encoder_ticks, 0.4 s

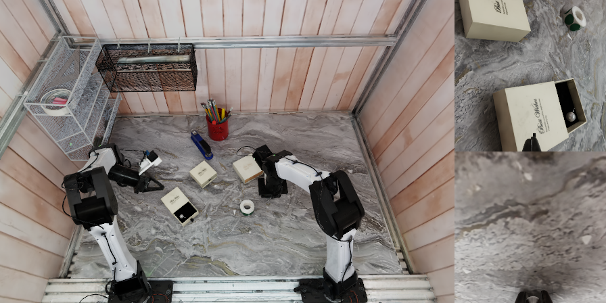R joints 27 115 79 -53 0 26, 323 -138 13, -1 0 -100, 1 -100 0, 12. L joints 17 122 87 -82 51 77, 335 268 83, -6 -81 -58, -72 -37 59, 0. Camera -105 7 968, 56 1 -83, -1 -100 -2
2359,3361,2947,1440,2048,2348,12,2238,3436,3033,1118,2623,2925,0

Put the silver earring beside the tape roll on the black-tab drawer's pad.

2369,3328,3019,1333,2053,2355,10,2238,3436,3033,1118,2623,2925,0
